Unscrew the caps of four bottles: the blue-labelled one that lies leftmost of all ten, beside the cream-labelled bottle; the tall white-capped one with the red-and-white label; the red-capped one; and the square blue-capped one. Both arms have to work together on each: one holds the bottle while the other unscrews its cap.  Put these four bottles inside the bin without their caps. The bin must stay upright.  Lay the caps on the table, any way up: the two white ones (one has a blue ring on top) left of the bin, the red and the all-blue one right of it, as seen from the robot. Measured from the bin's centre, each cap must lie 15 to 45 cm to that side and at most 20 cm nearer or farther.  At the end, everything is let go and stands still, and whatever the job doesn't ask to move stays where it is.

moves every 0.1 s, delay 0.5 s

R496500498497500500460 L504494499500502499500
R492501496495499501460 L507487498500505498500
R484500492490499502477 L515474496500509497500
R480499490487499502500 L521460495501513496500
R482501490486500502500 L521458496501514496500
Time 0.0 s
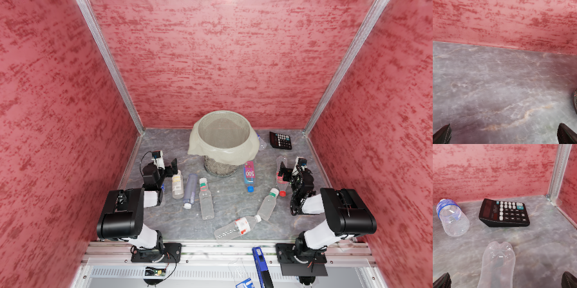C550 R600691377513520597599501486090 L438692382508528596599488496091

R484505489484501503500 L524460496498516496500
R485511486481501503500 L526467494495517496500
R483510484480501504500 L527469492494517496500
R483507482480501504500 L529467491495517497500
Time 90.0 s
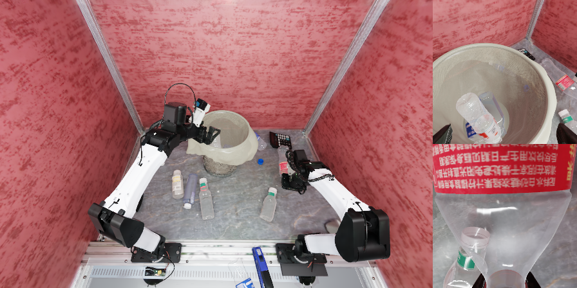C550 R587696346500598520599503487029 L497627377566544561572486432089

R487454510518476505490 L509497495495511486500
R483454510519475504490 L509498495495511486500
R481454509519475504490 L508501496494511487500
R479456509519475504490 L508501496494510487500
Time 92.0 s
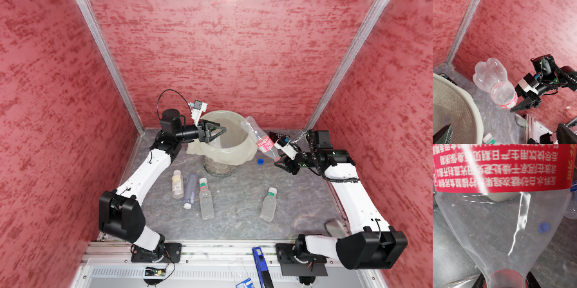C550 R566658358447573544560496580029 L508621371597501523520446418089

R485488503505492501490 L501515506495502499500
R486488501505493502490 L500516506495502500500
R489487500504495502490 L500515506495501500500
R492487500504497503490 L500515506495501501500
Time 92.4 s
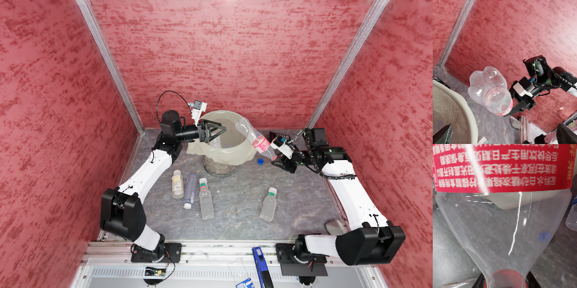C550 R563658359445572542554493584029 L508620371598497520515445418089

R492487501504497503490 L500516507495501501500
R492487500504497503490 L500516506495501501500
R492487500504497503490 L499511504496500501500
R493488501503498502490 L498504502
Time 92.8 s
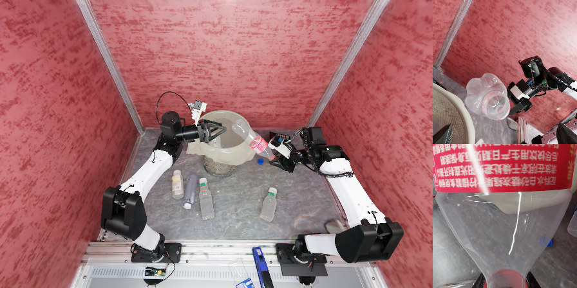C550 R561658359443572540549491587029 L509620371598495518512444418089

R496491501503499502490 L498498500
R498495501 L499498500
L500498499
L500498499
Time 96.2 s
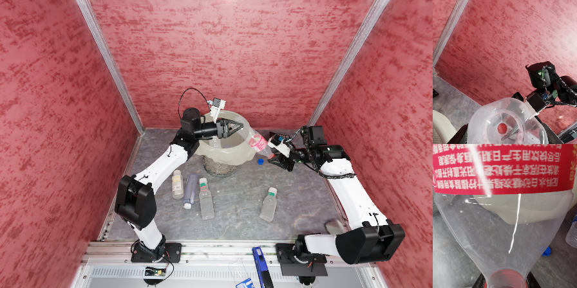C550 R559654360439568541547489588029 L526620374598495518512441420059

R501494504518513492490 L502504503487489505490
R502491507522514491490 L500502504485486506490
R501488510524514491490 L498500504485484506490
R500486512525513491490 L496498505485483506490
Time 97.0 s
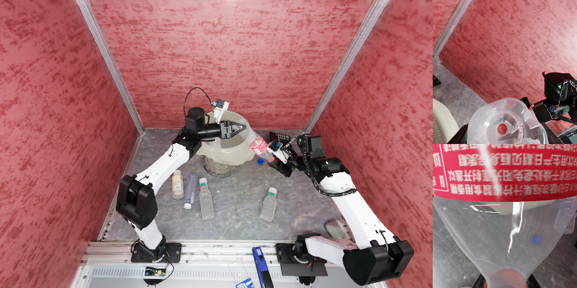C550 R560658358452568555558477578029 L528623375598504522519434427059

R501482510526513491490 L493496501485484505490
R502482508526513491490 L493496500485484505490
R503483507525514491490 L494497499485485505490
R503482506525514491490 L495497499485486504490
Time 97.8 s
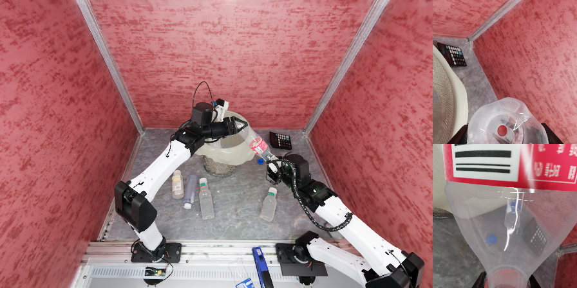C550 R561659360483548586567441546029 L528625376588525541544423454059

R507483502524517492490 L497501499483486503490
R509486500518513495490 L496500498486490501490
R511488497513508498490 L496498498490493498490
R511488496509504500490 L496497497493496497490
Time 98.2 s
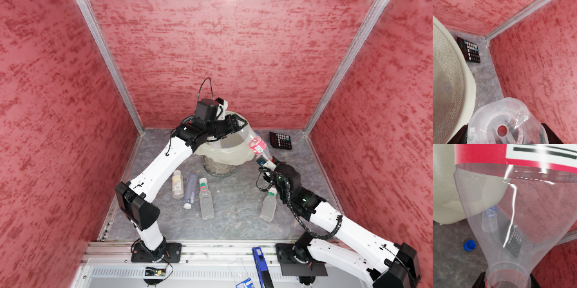C550 R562658360500528596564426521029 L527624376578539549556422471059

R509490496506503501490 L496496497496498497490
R509492497505502501490 L496495499497498497490
R510493497504502501490 L496497500497499498490
R510496496503501501490 L496496500498499498490
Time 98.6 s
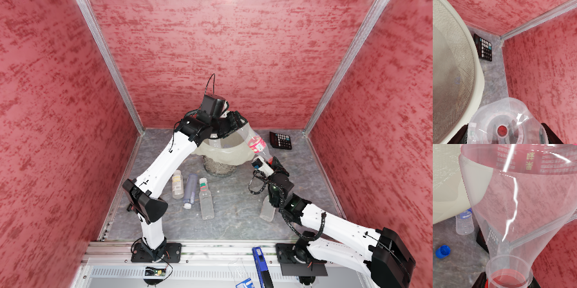C550 R563659361513511598559419501029 L526624377570548552563424486059

R508495497503501501490 L497496500
R505494499503501501490 L498499500
R503494500 L498500500
R503494500 L498500501
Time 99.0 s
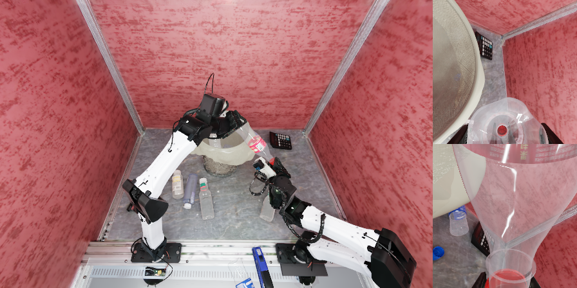C550 R564658360515506599558419496029 L526623377570550552562422491059

R503495500 L498500501
R503495500 L498500501
R502495500 L498500501
R501496500 L498500501
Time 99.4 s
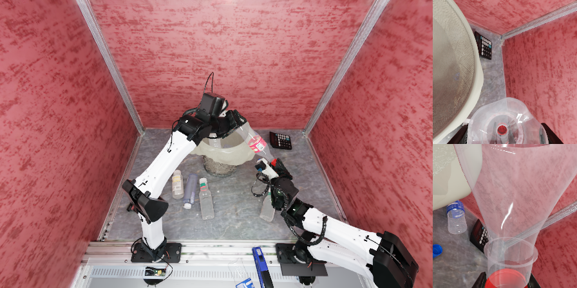C550 R566658359516506599558419495029 L526622376570549552562422490059

R501497500 L498500501
R501498500
hold
hold
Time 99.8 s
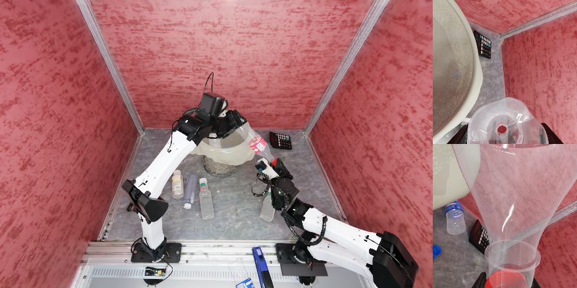C550 R567658359516505599558419494029 L526622376571549551561421491059

hold
hold
R502503502499500502490 L497498502502502501490
R503506504499500503490 L494496504503503502490
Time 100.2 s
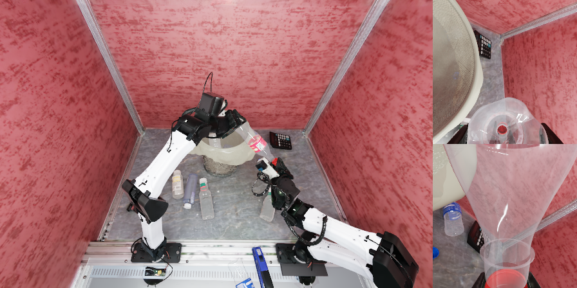C550 R567657359516503599559419493029 L525622376570549551561421492059

R506512509497500507490 L486484508508505502490
R506518513496500510490 L481472511513506502490
R504519512495499509490 L484472510513505502490
R501521512495498509490 L486470509514504501490
R501520512495498510490 L489471508513503500490
R502521513494498511490 L487468510514502498490
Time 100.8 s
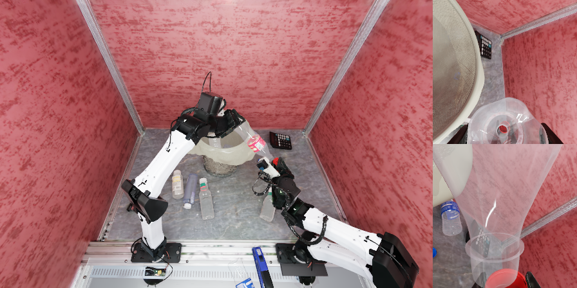C550 R568657360518503598560420492029 L524622377571549551561421491059

R500518510495498509490 L490476509511501499490
R500517511495498510490 L489472510513501499490
R501518513495498511490 L488465512517500498490
R503519514495499511490 L486462514518500497490
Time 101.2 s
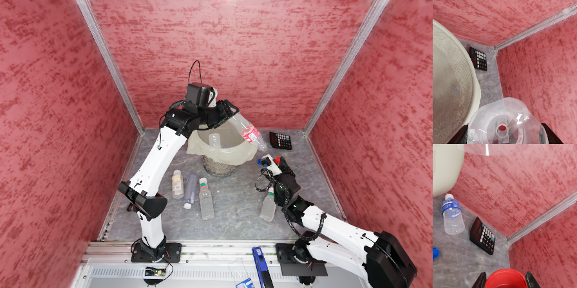C550 R572661363519507598566425493029 L517611381572541556560422480059

R503521517495499513490 L483470518520501501490
R503522519495499515490 L483475521523502505490
R505523522495499517490 L488494522521505513490
R505519523496499519490 L493512522519507518490
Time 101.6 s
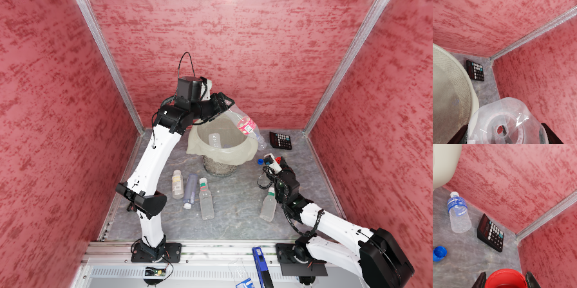C550 R574665366519513597572431495029 L512604384573534560558424472059

R504515524497498520490 L499528519514509522490
R502514525498498521490 L501540515510510524490
R502515525498498521490 L503546513506510525490
R502517525497498520490 L503551512504509526490
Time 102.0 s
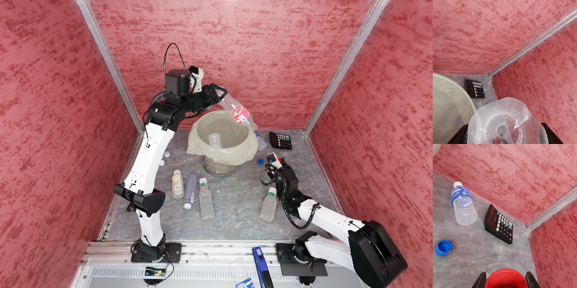C550 R577673370519520596577436498029 L506596388572524565558428463059

R502516525497499520490 L503552510503509525490
R502516526498499520490 L502551508502508525490
R502517526498499520490 L502549507503507525490
R504518526497499520490 L502552509502507525490
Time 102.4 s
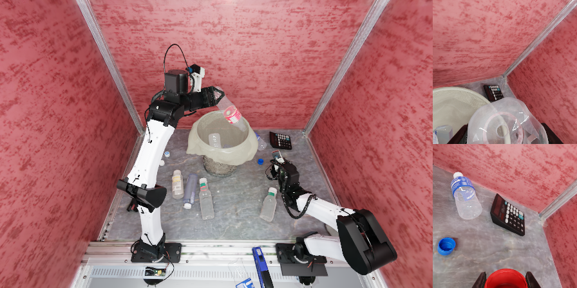C550 R582681375518530594586449500029 L503601394571527565567445450059

R504517525497499520490 L503553508501507525490
R503517526497499520490 L505555507500507525490
R503519525497499519490 L507554505500507524490
R503521525496499519490 L507552504500507524490
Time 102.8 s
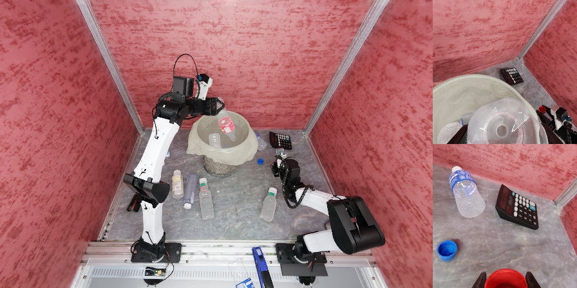C550 R586689382514539591594466500029 L504617398568543559573464442059

R502523521497499516490 L510551502498506519490
R499524519498498514490 L512553501496505515490
R496527515499498509490 L517555499493503510490
R495529514501498506490 L517554498492501507490
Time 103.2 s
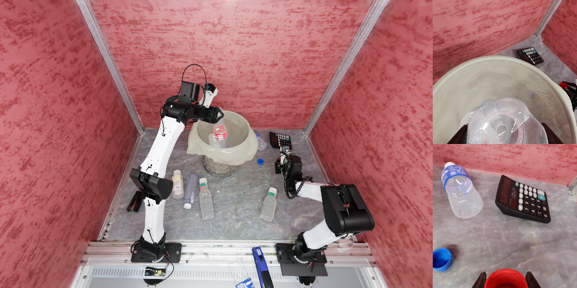C550 R590695388510544589598480500029 L503630400561556556576478439059

R495517512502499504490 L510538499495499505490
R496513511503499503490 L510530499496498503490
R497509511504499503490 L511524497496498501490
R497513511503499503490 L513523495496499501490
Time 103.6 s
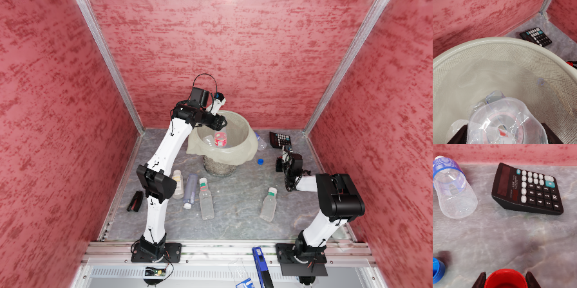C550 R593705394504550586600495499029 L509643400557566550573488433059

R497513508 L510523494495499502490
R498509508 L511527492493500502490
R498506508 L511531490491500503490
R498507507 L511533488490500503490
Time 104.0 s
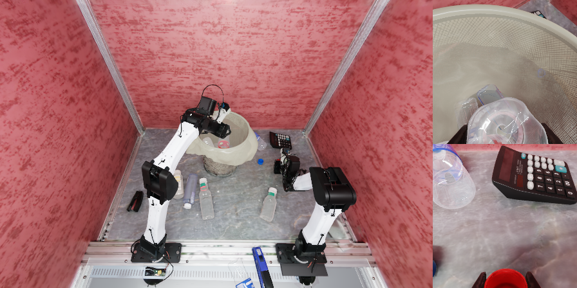C550 R593712395502551586600497500029 L513655400556570545572486433059

R498509506 L511536485489500503490
R498509505 L511538484488500503490
R498508505 L510539482486501504490
R498509505 L510540481485501505490
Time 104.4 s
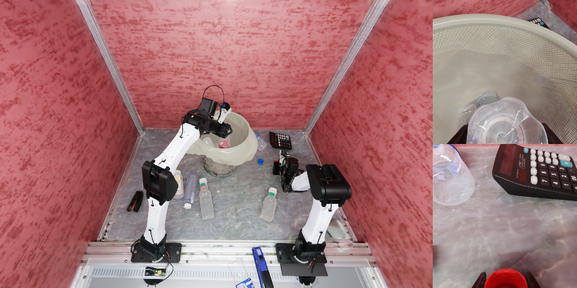C550 R592715396501550586600498500029 L515655402557567548573486433059

R498509505 L510543479484501505490
R498509504 L509543480484501505490
R498507504 L509543480484501505490
R498504504 L508543479483501505490
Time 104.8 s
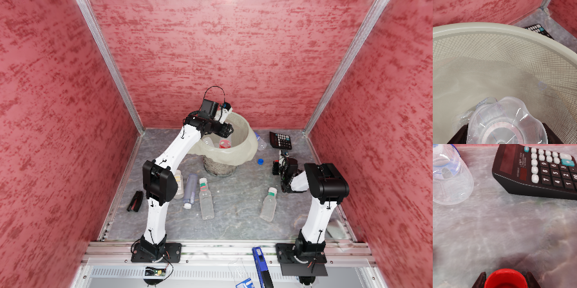C550 R592717397501550587600498500029 L516655403558564551573486434059

R498504504500500502516 L508543479483501505519
R498505504500500502516 L507543479483502505519
R498504503500500501515 L507543479483502505517
R499503501 L505527487490502504500
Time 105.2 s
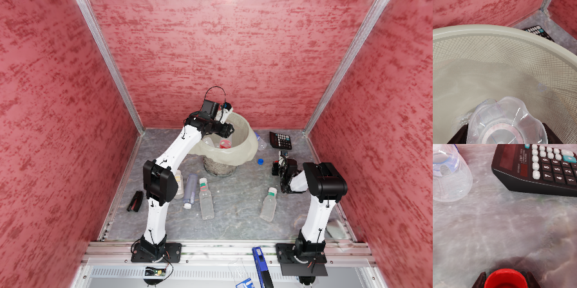C550 R592719397501550587600498500029 L517655403558563551574487434059

L499504498
L498488503504500499500
L499485505505500498500
L499485505505500498500
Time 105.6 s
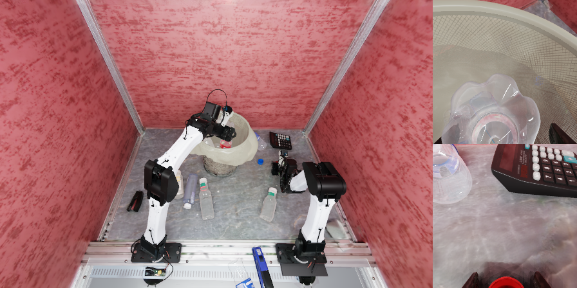C550 R592719398501549587600499500042 L518659401557567547574483435076

L499485505505500498500
L499485505505500498500
L499486505505500498500
L499487504504500498500
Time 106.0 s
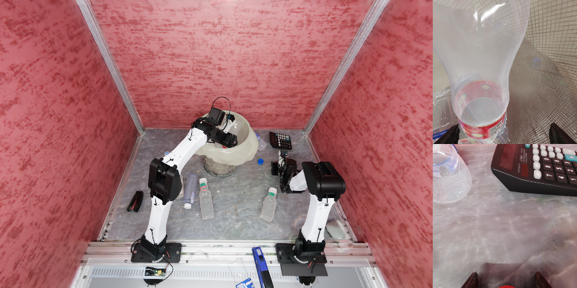C550 R592719398500549587600499500043 L520670396554576536573478436076

L499488502503500499500
L499490501
L500493499
L499499498
L499503498
L500505499
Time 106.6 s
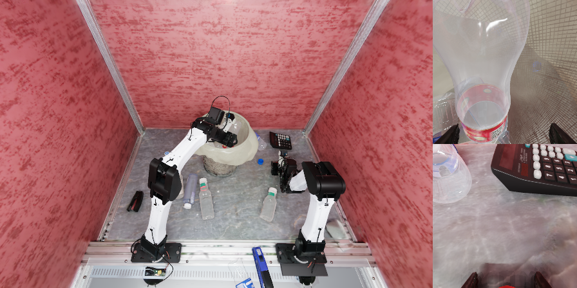C550 R592720398500549587600499500043 L520669397555574538573479435076

L500506499
L500506499
L500505499
L500505499
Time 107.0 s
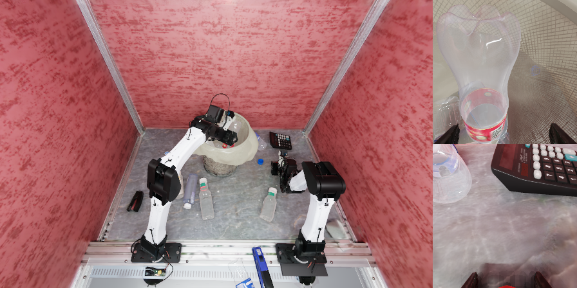C550 R592720398500549587600499500043 L520665397556572540573480435076

L500505499
L500504500
L500504500
R500496499 L497497501500499499500
R499492498 L493490502
R499481495 L485473504501499497500
R500470493 L477456506502499495500
